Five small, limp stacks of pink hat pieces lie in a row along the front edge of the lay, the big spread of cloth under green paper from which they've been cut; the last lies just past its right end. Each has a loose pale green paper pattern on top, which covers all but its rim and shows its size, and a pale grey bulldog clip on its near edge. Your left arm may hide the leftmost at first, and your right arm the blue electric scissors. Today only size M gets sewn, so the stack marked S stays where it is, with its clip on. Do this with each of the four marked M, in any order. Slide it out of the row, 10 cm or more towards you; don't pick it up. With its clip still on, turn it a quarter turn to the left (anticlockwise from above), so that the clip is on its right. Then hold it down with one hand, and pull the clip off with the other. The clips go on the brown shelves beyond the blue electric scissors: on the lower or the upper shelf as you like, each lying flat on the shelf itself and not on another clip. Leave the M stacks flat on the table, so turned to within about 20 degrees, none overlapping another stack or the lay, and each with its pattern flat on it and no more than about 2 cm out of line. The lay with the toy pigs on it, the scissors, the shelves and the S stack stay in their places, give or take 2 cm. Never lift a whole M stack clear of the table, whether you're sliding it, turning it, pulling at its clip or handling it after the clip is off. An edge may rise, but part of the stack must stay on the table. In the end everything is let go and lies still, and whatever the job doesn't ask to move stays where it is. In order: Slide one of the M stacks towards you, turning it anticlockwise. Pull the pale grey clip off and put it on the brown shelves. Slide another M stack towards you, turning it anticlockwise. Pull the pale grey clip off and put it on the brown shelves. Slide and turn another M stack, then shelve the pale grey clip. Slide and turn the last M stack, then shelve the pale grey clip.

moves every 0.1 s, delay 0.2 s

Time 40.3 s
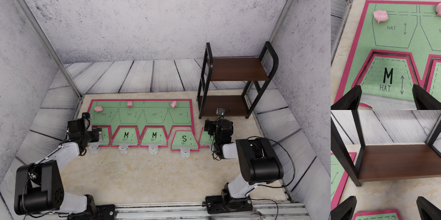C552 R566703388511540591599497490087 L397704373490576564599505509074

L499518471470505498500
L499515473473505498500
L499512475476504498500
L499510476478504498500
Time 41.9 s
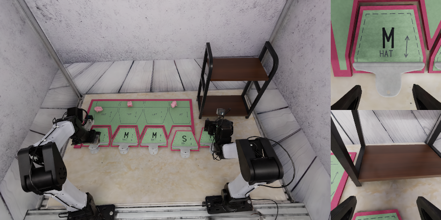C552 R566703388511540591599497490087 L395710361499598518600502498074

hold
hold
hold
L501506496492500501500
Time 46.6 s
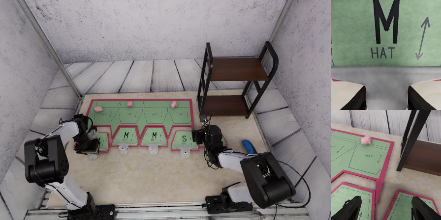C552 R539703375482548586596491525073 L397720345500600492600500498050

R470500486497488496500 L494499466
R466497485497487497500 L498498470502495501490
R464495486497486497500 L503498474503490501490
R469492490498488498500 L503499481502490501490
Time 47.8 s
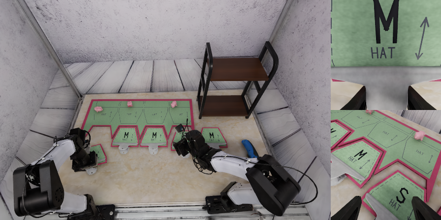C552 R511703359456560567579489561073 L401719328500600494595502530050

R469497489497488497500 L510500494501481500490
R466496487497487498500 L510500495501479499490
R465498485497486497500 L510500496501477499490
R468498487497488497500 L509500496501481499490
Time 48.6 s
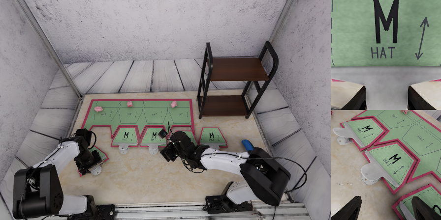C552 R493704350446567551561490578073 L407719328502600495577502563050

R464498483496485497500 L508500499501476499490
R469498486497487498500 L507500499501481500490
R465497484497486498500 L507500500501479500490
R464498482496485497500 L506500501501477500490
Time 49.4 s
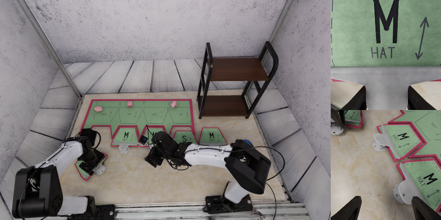C552 R474703341439572532540493591073 L410719328504600495548502588050

R469498483496486497500 L504501506502481500490
R472499483496486497500 L503502508502481499490
R471500482496486497500 L502502507501481499490
R479501485497489498500 L502502506501486500490
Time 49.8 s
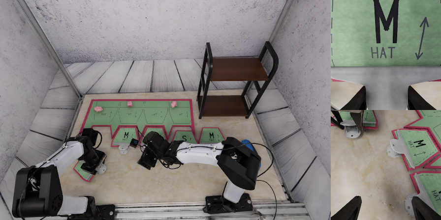C552 R465703338438575522529496596073 L411719329504600497531502595050

R483501486497491498500 L501501506501488500490
R484501488498492498500 L501501507502489500490
R482499489498492499500 L501501507502490500490
R483499489498492499500 L501500507502491500490
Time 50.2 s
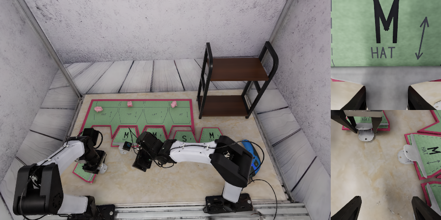C552 R459703334438577515521498598073 L412720330505600497518502598050

R486499490498492499500 L501500506501493500490
R486499491499493499500 L500500506501494500490
R486499491499493499500 L500500506501494500490
R486500490498493499500 L500500506502494500490
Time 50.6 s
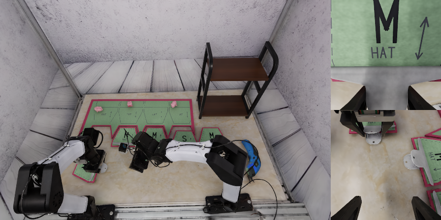C552 R456703333438577511516499599073 L412721330505600497510502599050

R489500491498494499500 L500500505502495500490
R492500493499495499500 L500500505501496500490
R494500494499496500500 L500500504
R494499494499497500500 L500500503
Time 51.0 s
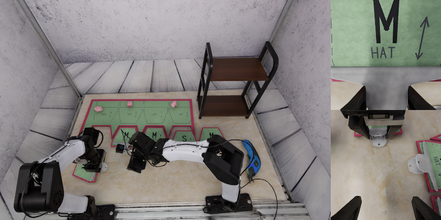C552 R454703332438578508513499599073 L412721331505600498506502600050

R494499495499497500500 L500499503
R494499495500497500500 L500499503
R495499496 L500499502
R497500497
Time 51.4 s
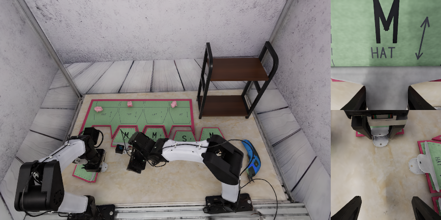C552 R453703331438578507512500599073 L412721332505600498504502600050

hold
hold
hold
hold
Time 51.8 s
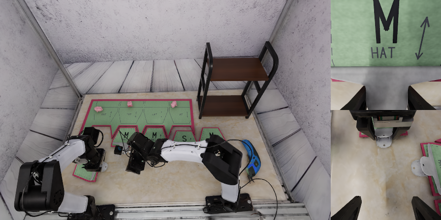C552 R452703330438578506510500600073 L412721332505600498504501600050

L500500500501500500515
L500500500501500500515
L500500500500500500511
hold
hold
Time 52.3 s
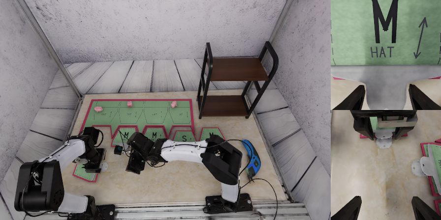C552 R452703330438578506510500600073 L412721332505600499504501600063

hold
L492491500
L484483500500500499500
R485502501500499500500 L472484501500501497500
R471505502 L463489499499502496500
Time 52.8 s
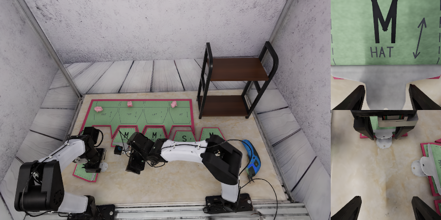C552 R452703330438578506510500600073 L410719333505600499503501600063

R465507503500498500500 L466496496498504496500
R465509502499498499500 L470501495497506496500
R468509503 L474505496497507496500
R469506504499499499500 L475506497497506496500
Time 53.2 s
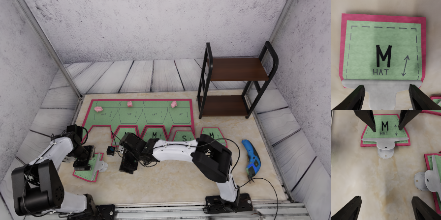C552 R441705330437578504506499600073 L398716334508600502499498600063

R481506501 L484504498498506497500
R486506500 L489504499498506498500
R489506500499500498500 L492504499499505498500
R486506501 L491505498499503498500
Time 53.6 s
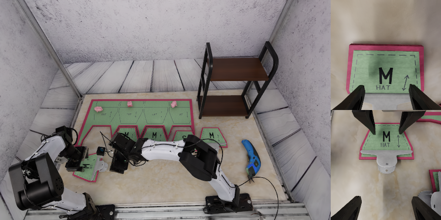C552 R432706331437577503504499600073 L391718333510600500502500600063

R488507501 L492505498
R491507501 L493504500
R493506501 L494504501
R494505502499501499500 L493503502
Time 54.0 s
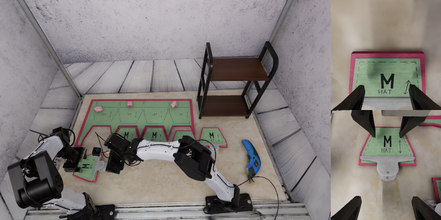C552 R427707331437577502503499600073 L389719332511599499503501600063

R494505502 L493503502
R494506501 L493504502
R496505500 L494504502
R498505500 L496503502
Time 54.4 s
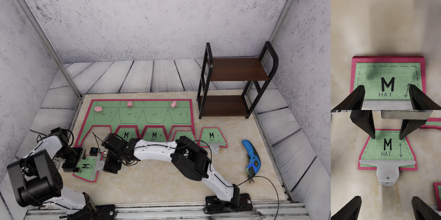C552 R424707331436577502503499600073 L387719333511599499503501600063

R501504500 L497502502
R501503501 L497502502
R501503501 L498502501
R501503501 L498502501
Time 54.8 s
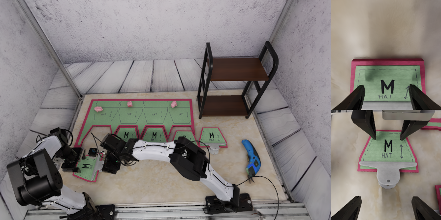C552 R423708331437577502502499600073 L387719333511599499504501600063

R501503501 L498501501
R501503501
R501502501
hold
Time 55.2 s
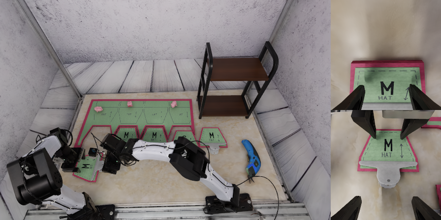C552 R423708331437578502503500600073 L386720333511599499504501600063

hold
hold
R491507502 L500500500499500500460
R481514504 L500501500499500500460
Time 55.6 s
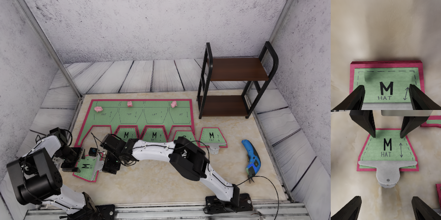C552 R424709331437578502504500600073 L386720333511599499505500600063

R476519505500499499500 L500500501499500500463
R477522503 L500500500500500500482
R488514500 L500500500500500500492
R492511500 L500504500
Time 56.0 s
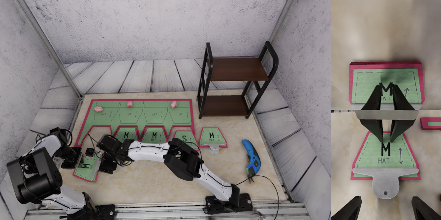C552 R416714333438578502504500600073 L386720334512599499505501600005

R493509500 L500508500
R493505501 L500508500
R493509500 L501509499
R493509499 L501509497
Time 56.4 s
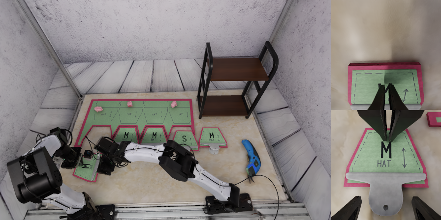C552 R414718333438579502503500600073 L385721334511599499505500600004

R492508500 L502510496
R493505500 L503510495
R495501501 L503510493497500500500
R495497501 L503511491496500500500
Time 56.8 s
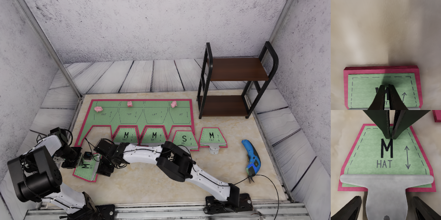C552 R413722332440580501503501600073 L385722335511599500505500600004

R495495502501500503500 L503512489496500500500
R495495502501500503500 L503513487495500500500
R495495501501500503500 L503513487495500500500
R496495501 L503513487495500500500
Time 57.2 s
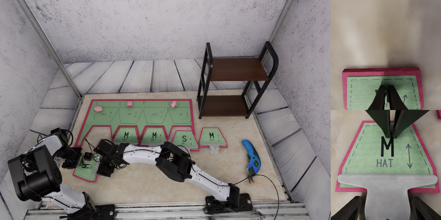C552 R413722332440580501503501600073 L385722335511599500505500600004

R497496501 L503513487495500500500
R498498500 L503513487495500500500
R499498500 L503513487495500500500
L503513487495500500500
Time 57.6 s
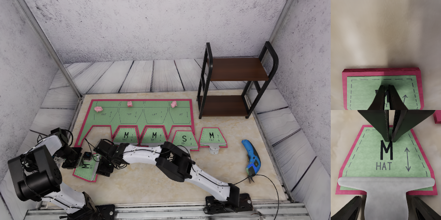C552 R412722333438579502503500600073 L385722335511599500505500600004

L503513487495500500500
L503513487495500500500
L503513487495500500500
R500499500500499500462 L503513487495500500500
R500499500500500500462 L503513487495500500500
R500500500500499500480 L503513487495500500500
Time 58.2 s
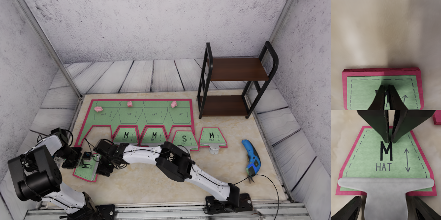C552 R412721333438578502503500600054 L385722335511599500505500600004

R500500500500500500486 L503513487495500500500
R500500500500500500486 L503513487495500500500
R500500500500500500486 L503513487495500500500
R506510498499500498490 L503518483492500500500
R511521496498500497490 L502523480489500500500
R516531494497500496490 L502523480489500500500
R523540492496500493490 L502522480489500500500
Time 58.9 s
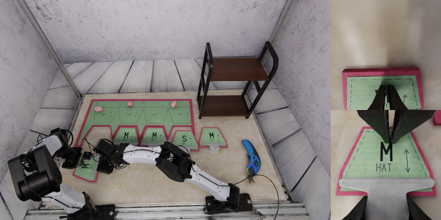C552 R412721333437578502503500600049 L385722335511599500505500600004

R532539493496501492490 L502522479490500500500
R540538493495501490490 L502522479490500500500
R547537493495501489490 L502522479490500500500
R552537492495501488490 L502522479490500500500
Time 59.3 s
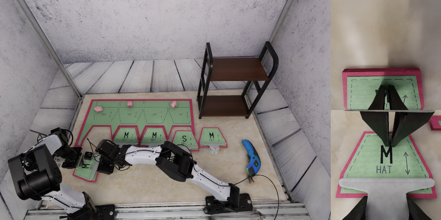C552 R412721332431573503503500600049 L385722335512599499505501600004

R554536492495501488490 L502522480490500500500
R555536494495501488490 L502522480490500500500
R547526496496501488490 L502522480490500500500
R540518498496500487490 L502522480491500500500
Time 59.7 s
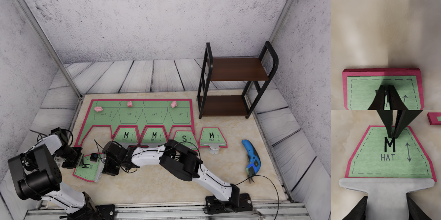C552 R419721331429571502503500600049 L385722335512599498505501600004

R534517498497500487490 L502522480491500500500
R529512498497500488490 L502522480491500500500
R526508499498500489490 L502522479491500500500
R523505500498500490490 L502522479490500500500
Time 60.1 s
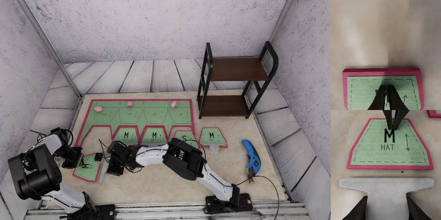C552 R423721331431573502503500600049 L385722335512599498505501600004

R520502501499500491490 L502522479490500500500
R518499502499500492490 L502522479490500500500
R516497502500500493490 L502522480491500500500
R515495503500500494490 L502522480491500500500
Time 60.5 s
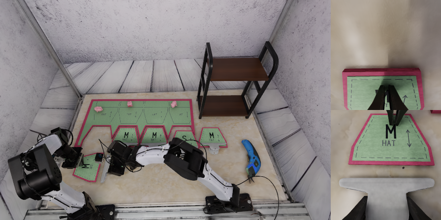C552 R425721330434575501502501600049 L385722335512599498505501600004

R514493503500501495490 L502522480491500500500
R513494504500501495490 L502522480491500500500
R512495504501501496490 L502522479491500500500
R511494504501501496490 L502522479490500500500
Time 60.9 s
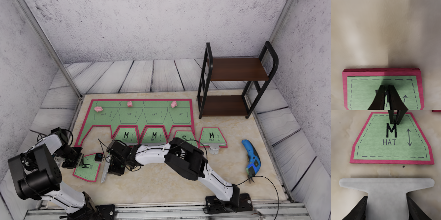C552 R425720330435576500502501600049 L385722335512599498505501600004

R511494504501501497490 L502522479490500500500
R511494505501501497490 L502522479490500500500
R510494505 L502522480491500500500
R509494505 L502522480491500500500
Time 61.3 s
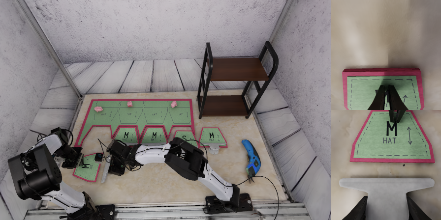C552 R426721330437577500502501600049 L385722335512599498505501600004

R506494504 L502522480491500500500
R502494502 L502522480491500500500
R499495500 L502522479490500500500
R498497499 L502522479490500500500
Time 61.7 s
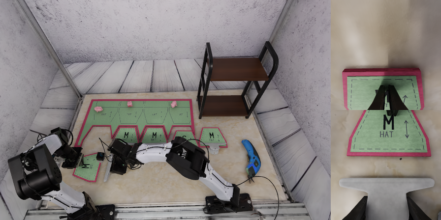C552 R429720331439579501503501600049 L385722335512599498505501600004

R498499499 L502522479490500500500
R498499499 L502522480491500500500
R497498500 L502522480491500500500
R497497500 L502522480491500500500
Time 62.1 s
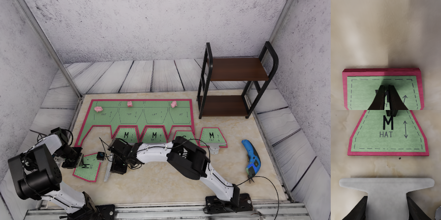C552 R429720331439579501503501600049 L385722335512599498505501600004

R497497500 L502522480491500500500
R497498500 L502522479491500500500
R498499499 L502522479490500500500
L502522479490500500500
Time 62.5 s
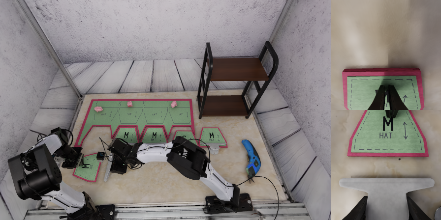C552 R429719331438579502503500600049 L385722335512599498505501600004

L502522479490500500500
L502522480491500500500
L502522480491500500500
R500492500 L501517484493500500500
R500484500 L501511489495500500500
R504466501500501500490 L501498495498500500500
R507449502500502500490 L500484500501500501500
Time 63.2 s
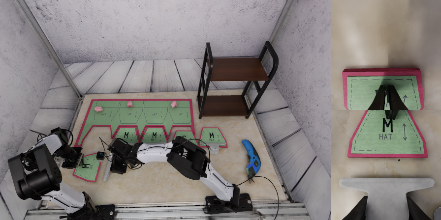C552 R429719331438579502503500600049 L385722335512599498505501600004

R525452508501508501490 L500472505501506502500
R542463514501513502490 L500460509501513503500
R561487519500519499490 L501463514502523504500
R567504524499523498490 L504472513500531505500
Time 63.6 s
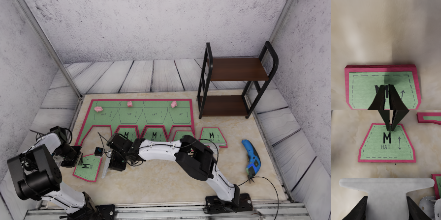C552 R434703332435576505506498600049 L384717337511599499508500600004

R569510526500525499490 L509483510499535506500
R570507526501526501490 L512489510499537507500
R569500528502527503490 L521494510500538507500
R568494531504527504490 L529496511501538506500
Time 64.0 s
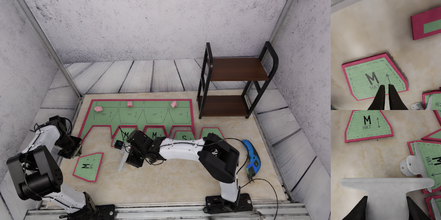C552 R458705338441579518527499596049 L386709344506600501538497592004

R569495531504528504490 L540498512503537506500
R571498529503527503490 L547499513506537506500
R572501527502527502490 L551499513508536506500
R573502527502527502490 L552499512509535505500
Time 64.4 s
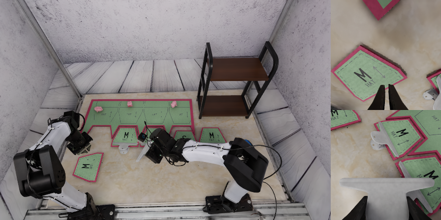C552 R481703346444575535551497586049 L399709349502600500571498570004

R574503526501526501490 L550499514510534505500
R575504525501526501490 L550499515510534505500
R575504523501526501490 L550500515510533505500
R575506520500525501490 L549500515510532505500
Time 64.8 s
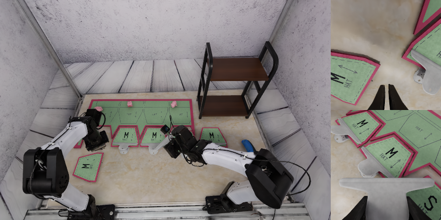C552 R505701355454572551572497569049 L417709353500600506592498538004

R575506520500524501490 L542501515508528504500
R574507519499524500490 L535502516507524504500
R572508519499522500490 L523500515507517503500
R570509518499520500490 L516498514507512502500
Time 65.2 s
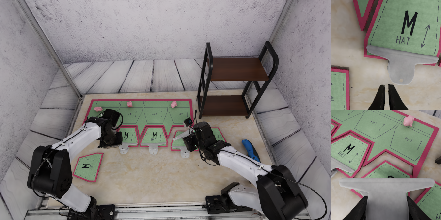C552 R531701363470570565589497545049 L433710355500599511600499507004

R569510521499519501490 L508497511506507502500
R567510525500518501490 L505497510505504501500
R563513531500517501490 L503498508504502501500
R559512537501516501490 L503498507503502501500
